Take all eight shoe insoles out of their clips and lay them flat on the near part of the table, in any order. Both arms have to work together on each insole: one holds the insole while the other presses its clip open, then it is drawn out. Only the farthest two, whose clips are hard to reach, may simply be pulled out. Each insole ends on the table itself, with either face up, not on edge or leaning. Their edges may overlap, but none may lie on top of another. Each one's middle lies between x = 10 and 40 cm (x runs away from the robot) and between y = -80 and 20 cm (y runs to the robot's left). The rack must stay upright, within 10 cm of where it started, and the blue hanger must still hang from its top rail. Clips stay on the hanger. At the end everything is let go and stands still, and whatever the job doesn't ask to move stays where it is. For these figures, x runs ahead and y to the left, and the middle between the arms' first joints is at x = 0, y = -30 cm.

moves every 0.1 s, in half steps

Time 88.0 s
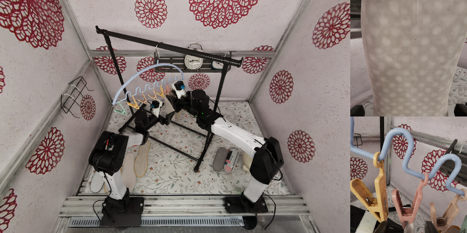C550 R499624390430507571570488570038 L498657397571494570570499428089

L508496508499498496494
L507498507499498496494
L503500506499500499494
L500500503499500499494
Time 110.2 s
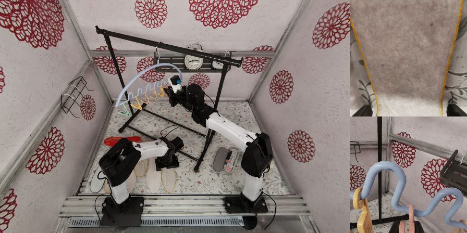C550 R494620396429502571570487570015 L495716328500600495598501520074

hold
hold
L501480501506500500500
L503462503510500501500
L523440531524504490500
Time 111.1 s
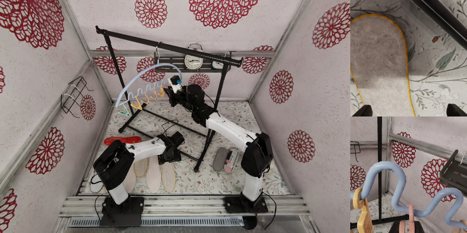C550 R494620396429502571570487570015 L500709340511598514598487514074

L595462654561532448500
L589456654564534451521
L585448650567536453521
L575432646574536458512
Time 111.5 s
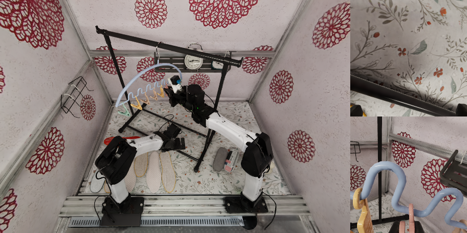C550 R494620396429502571570487570015 L509706361532588536594467497093

L566420640576536461500
L554408633582534466500
L544398629585532469500
L532388620588528475500
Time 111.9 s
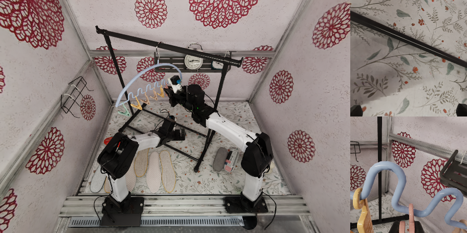C550 R494620396429502571570487570015 L512699380547568556588460474093

L524380612591526477500
L514370599592524482500
L504366589593522486500
L494360576595518490500
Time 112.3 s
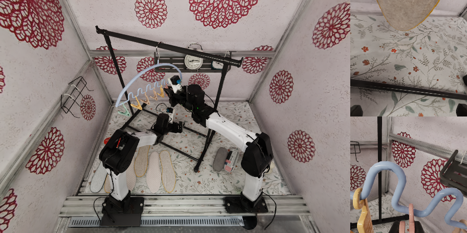C550 R494620396429502571570487570015 L510687395554543572584469456093

L487358566598516493500
L484364549592514496500
L483370537586512499500
L490388518572510499500
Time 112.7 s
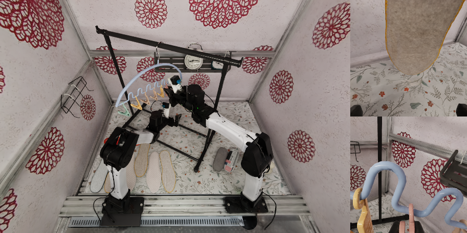C550 R494620396429502571570487570015 L505675405556517581583486446093

L499404507558508499500
L506428497544508499500
L510446493531508497500
L508458492524508496500
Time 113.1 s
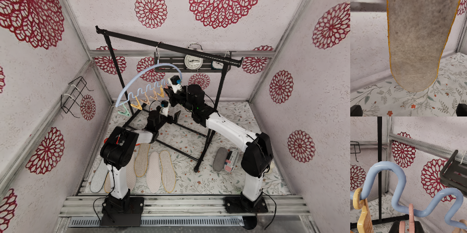C550 R494620396429502571570487570015 L504669407557506582582495444093

L508464492520508497500
L507466493518508496500
L507468493517506497500
L507470493516506496500
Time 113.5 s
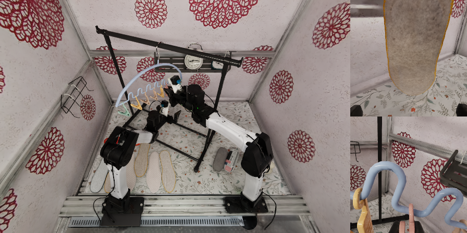C550 R494620396429502571570487570015 L505667406558503581581497442093

L506476494511504497500
L504482496508502497500
L501490499
L501496499
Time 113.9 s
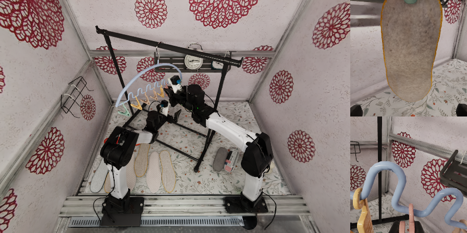C550 R494620396429502571570487570015 L505664406559498580580499441093

hold
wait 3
L507504507500500500500
L510504516503500497500
L524504535507502493500
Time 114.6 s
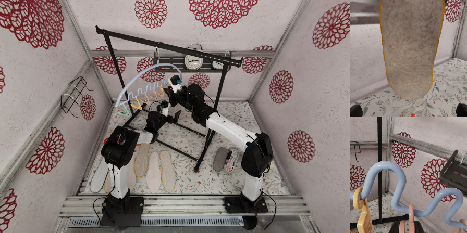C550 R494620396429502571570487570015 L505666406559499580580498441093

L537494554514504489500
L545480562517504486500
L549472558518506484500
L545468545517506486500
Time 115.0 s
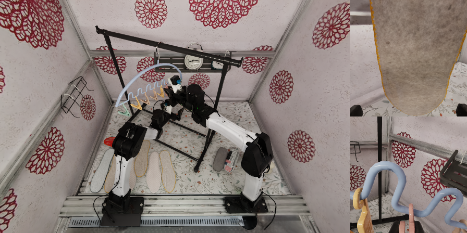C550 R494620396429502571570487570015 L511670417560492580580499440093

L538468538516504487500
L528472525510502490500
L521476518506502492500
L514478511504502493500
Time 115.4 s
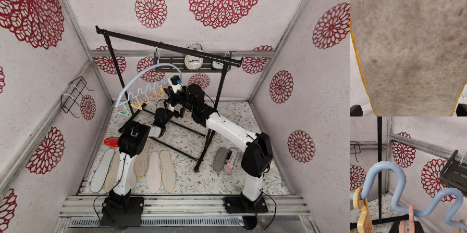C550 R494620396429502571570487570015 L515668420561487578579500439093

L510480507503502494500
L507484504503502494495
L507486504501500496495
L506486506501500496494
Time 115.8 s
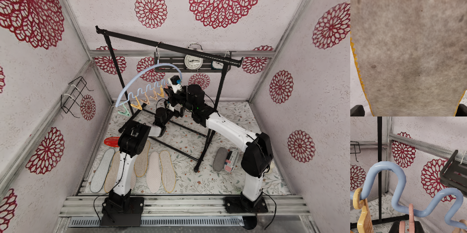C550 R494620396429502571570487570015 L515668421561486578579500439089

L506486506501500496494
L506488503501502496494
L504494501500500497494
L503498500499500499494
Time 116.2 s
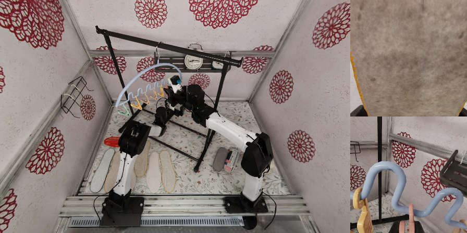C550 R494620396429502571570487570015 L516666421561485578579499438080

L501500499499500499494
L499500501500500500494
L497500503500500500494
L499500501500500500494
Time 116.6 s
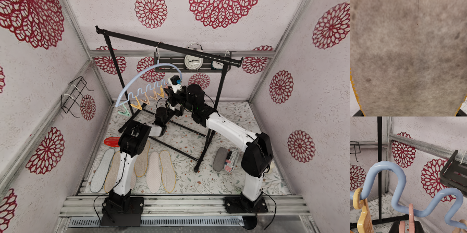C550 R494620396429502571570487570015 L517666421561485578578498438072

L499500501500500500494
L499500501500500500494
L497500500500500500494
L500500500500500500495
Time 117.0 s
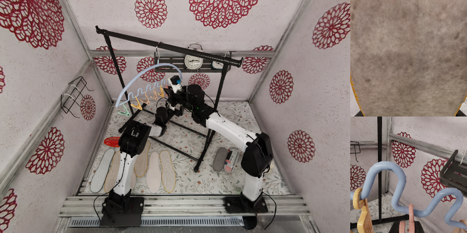C550 R494620396429502571570487570015 L517666421561485578578498438070

L500500500500500500507
hold
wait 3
L500506500
L501512501
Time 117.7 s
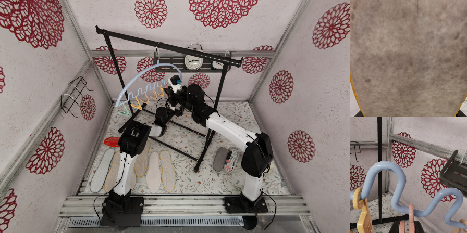C550 R494620396429502571570487570015 L517666421561485578578498438070

L501528501
L503542503
L496552496496498504500
L489558486489496508500
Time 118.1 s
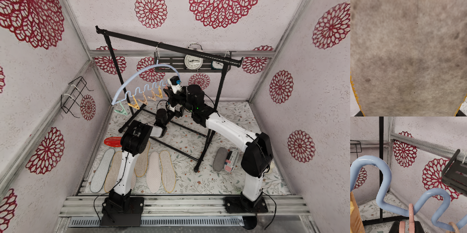C550 R493621396429503570569487571015 L517669421561482577578499438070

R501496501 L463544458473492518500
R501496501 L444536432460488528500
R508494508 L439530416448488532500
R513490513 L446522418445490532500
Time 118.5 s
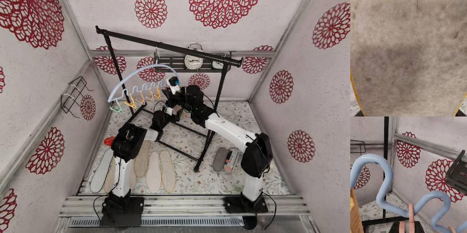C550 R492621395427503569568487572015 L511670411559499581580496441070

R517484514499506501490 L465530425441492525500
R517478514499508501490 L480542424436494521500
R523476517499516501490 L500560421428496513500
R528474520501522501490 L517576412419498507500
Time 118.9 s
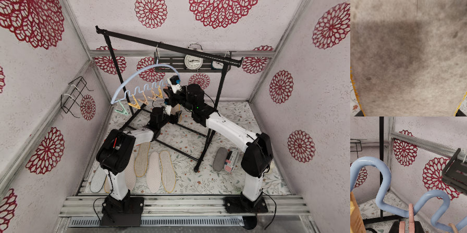C550 R494621396429504570569487571015 L509668402557521579582487444070

R537472523503530503490 L527588405412496503500
R547472530503536503490 L531598401408496501500
R554470534503540503490 L521606388404490506500
R559470534501540504490 L510616377400486510500
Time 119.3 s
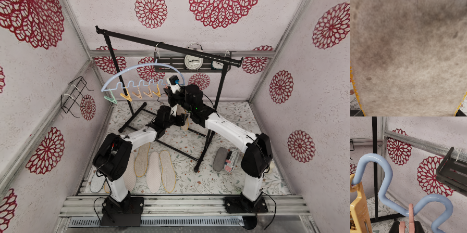C550 R495620397435504576575486565015 L518669391561539569579466450070

R559470534501538504490 L499626363394482515500
R548470526501530504490 L492616359397478518500
R523472506501516504490 L492570370414474515500
R504476493501506504490 L492540378424470514500
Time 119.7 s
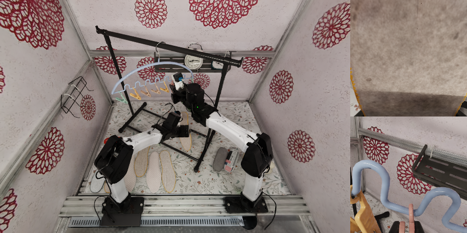C550 R502619402448504585584486552015 L521687372552572545585454476070

R493478484500502503532 L489536378429468517500
R487478482500500503532 L483540376429466520500
R489478483500498503523 L478548376432464525500
R487476482 L473556374432462528500
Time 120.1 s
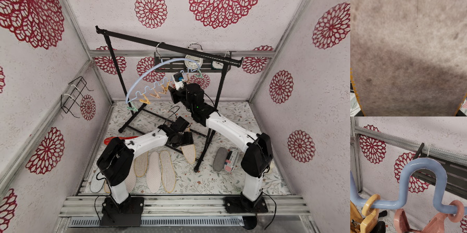C550 R503620403449505586585486551045 L524691355543587526589455501070

R492476475501496504500 L468562377433460535500
R497474466503496506500 L461566375436458541500
R511474438503496506500 L455556375442458547500
R524472411503496506500 L446546375446456551500
